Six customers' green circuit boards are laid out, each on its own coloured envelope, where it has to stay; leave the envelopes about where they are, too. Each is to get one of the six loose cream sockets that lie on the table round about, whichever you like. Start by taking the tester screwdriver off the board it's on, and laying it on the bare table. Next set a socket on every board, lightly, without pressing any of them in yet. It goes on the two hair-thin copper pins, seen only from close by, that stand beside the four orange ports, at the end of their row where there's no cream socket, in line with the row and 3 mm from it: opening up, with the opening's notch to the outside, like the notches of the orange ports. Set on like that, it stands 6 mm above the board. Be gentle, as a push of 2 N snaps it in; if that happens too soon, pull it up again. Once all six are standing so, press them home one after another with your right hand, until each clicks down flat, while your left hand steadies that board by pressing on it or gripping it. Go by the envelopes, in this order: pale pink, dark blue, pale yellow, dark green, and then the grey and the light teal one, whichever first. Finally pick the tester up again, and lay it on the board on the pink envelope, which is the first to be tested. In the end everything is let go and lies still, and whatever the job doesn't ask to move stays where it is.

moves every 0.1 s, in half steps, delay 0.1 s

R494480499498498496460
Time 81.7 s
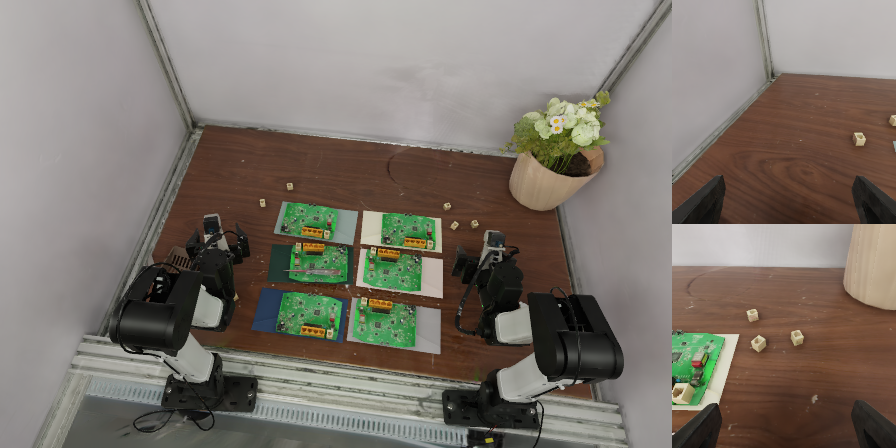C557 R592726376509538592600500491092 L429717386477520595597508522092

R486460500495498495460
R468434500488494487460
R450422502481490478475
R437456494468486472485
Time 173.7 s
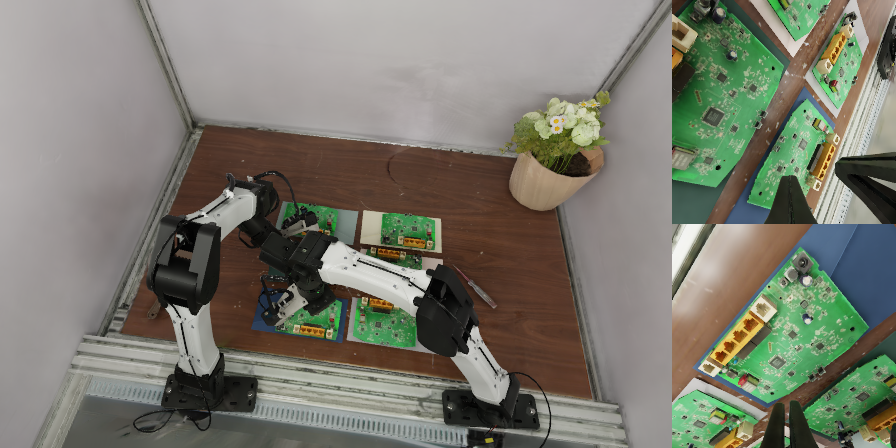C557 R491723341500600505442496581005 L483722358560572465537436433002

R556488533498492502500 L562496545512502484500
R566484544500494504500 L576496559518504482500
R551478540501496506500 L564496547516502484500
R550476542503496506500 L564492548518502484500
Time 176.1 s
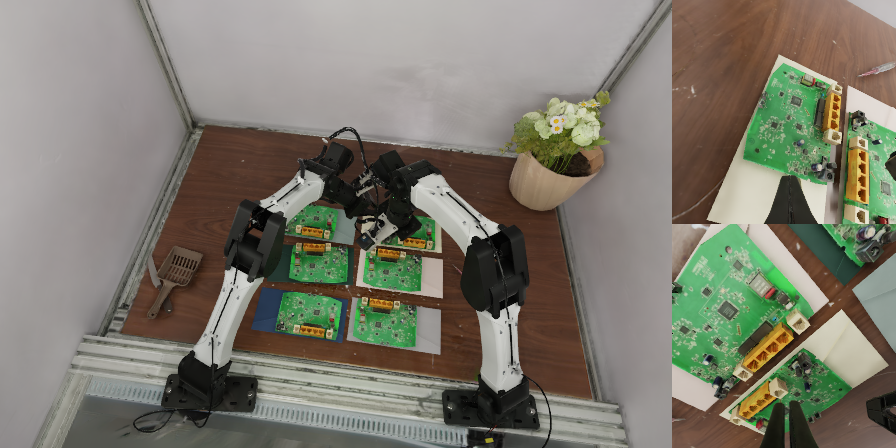C557 R539722385498600506439494579005 L533728403579560491513469406002

R525526509494496499500 L539514523515502488500
R515528504494496501500 L533510520515502490500
R512530503494496501500 L528508517513502490500
R512528503 L528506513511502491500
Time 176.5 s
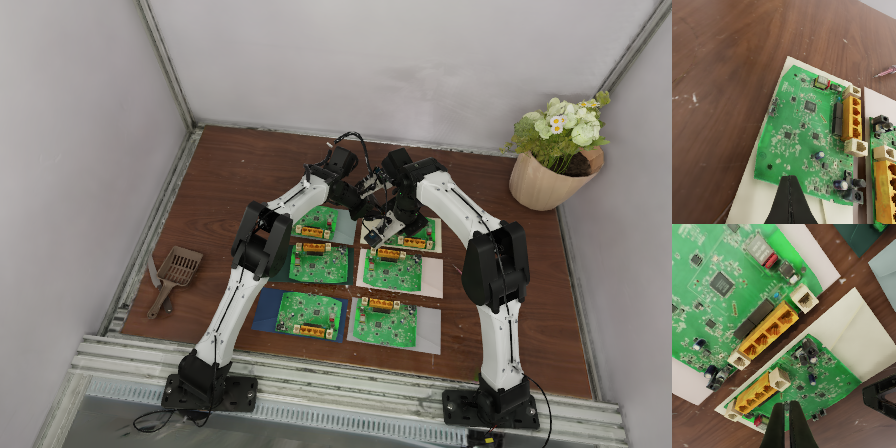C557 R543725388499600506438495578005 L536733406580559493512472405002

R514528500 L528504511511502493500
R514530498494500501500 L528504511511502493500
R514534496492500499500 L530504510511502493500
R513532494492500499500 L528504511511502493500
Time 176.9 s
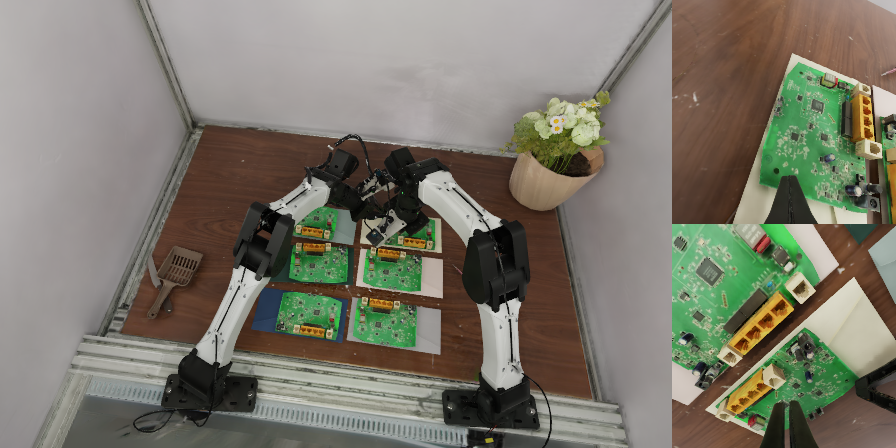C557 R544726390498600507438493578005 L537735407581558493511473404002

R511528491492500499500 L525500509509502493500
R509522489492500499500 L523494507509502493500
R508520487492500499500 L521490507509502493500
R508518487492500499500 L521488505509502493500
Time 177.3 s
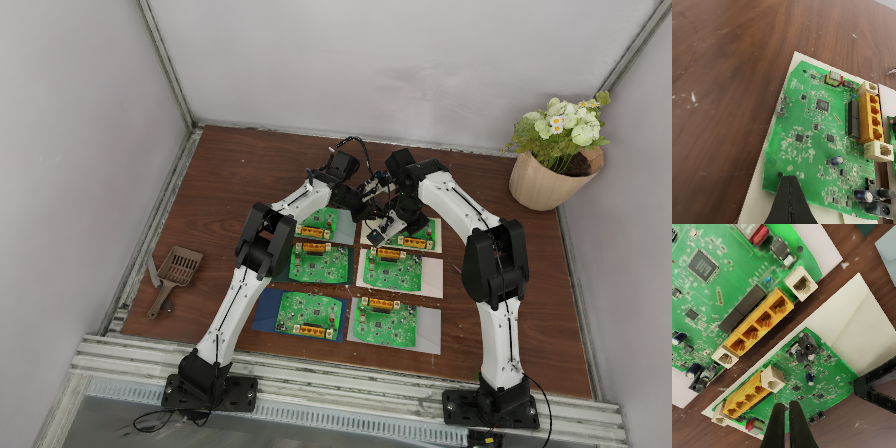C557 R544727391498600507438494578005 L537737407581558493511473404002

R508518487492500499500 L521490505509502493500
R509516489492500499500 L519492504507502495500
R507512491 L512494503
R503506494 L506498501
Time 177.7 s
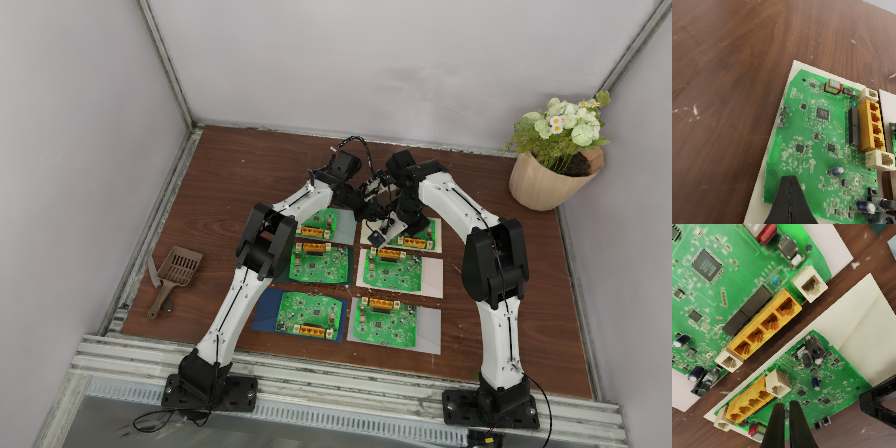C557 R545729390499600504438496578005 L540736408582556495510477403002

R501502492
R499500494
R500500496
R500498498 L496502499
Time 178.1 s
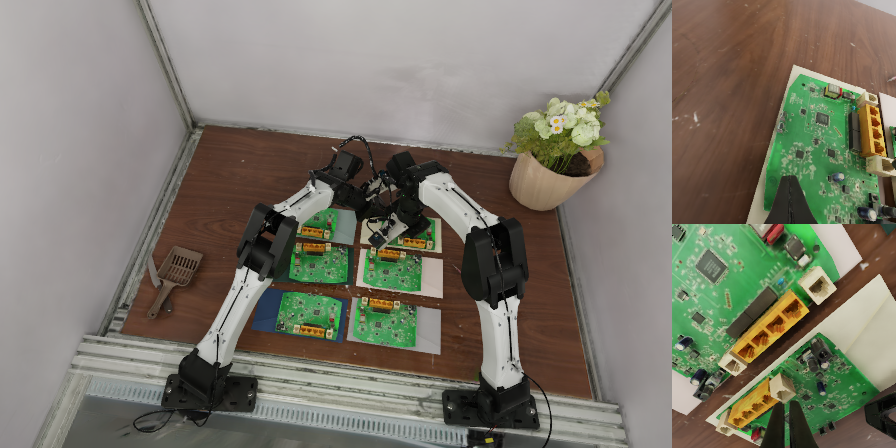C557 R546730389499600503438497578005 L541735408583556495509477403002

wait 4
L500510498
L500518498
L500524500
L500532500
L500530498
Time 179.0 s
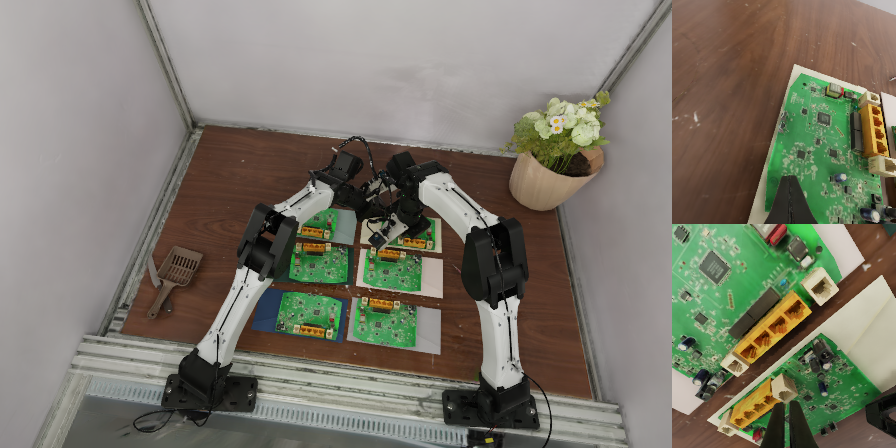C557 R546730389499600503438497578005 L541736408583556495509478403002

L500522498
R502504500 L496522497496498502500
R504512500 L493532495495498505500
R506520499 L487550490491496509500
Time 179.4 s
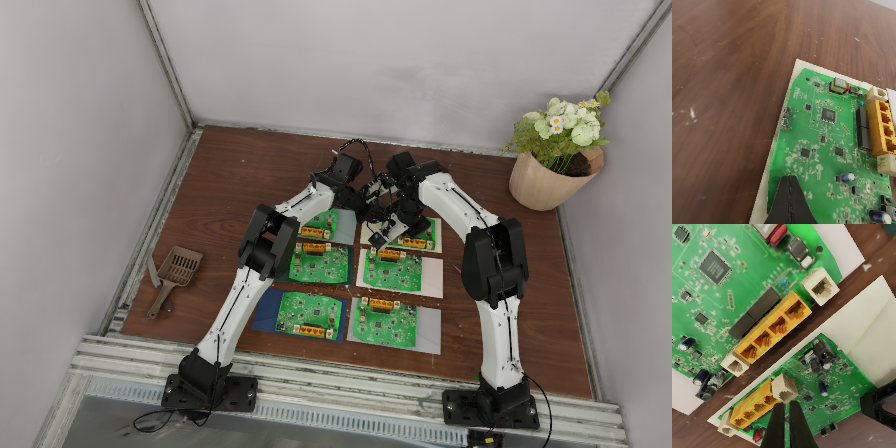C557 R546730389499600502437498578005 L541738408583556495509478403002

R504522503 L482566486488496516500
R501514510506502503500 L471592477481494523500
R499506512506502503500 L460620471474490531500
R501502512506502503500 L460622469474490533500
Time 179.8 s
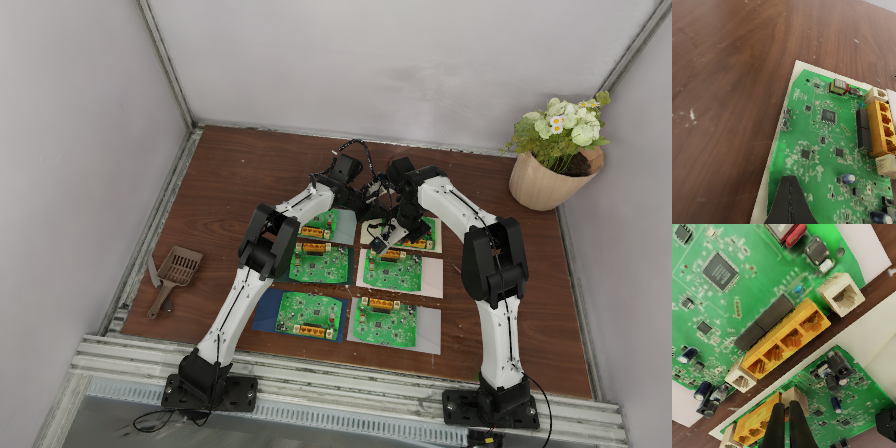C557 R546733387500600501437499578005 L541738408583555495509478403002

R501500512506502503500 L462620466474492531500
R501500512506502503500 L460620469474492531500
R501512510504502501500 L460618471474492531500
R503522508 L462618470476492531500
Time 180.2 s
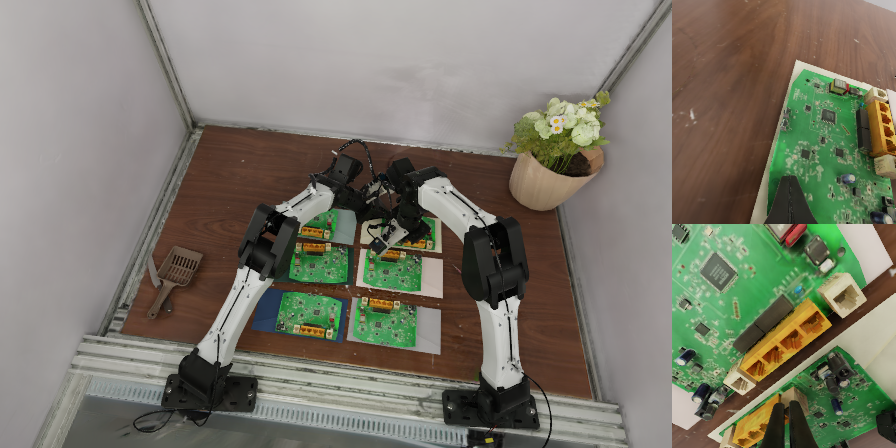C557 R546734388499600502437498578005 L541738408583555495509478403002

R504532501498502498500 L462618468476492531500
R506548497494500497500 L462618470476490531500
R506548497494500497500 L460618471476490531500
R507560493491500495500 L460618471476490531500
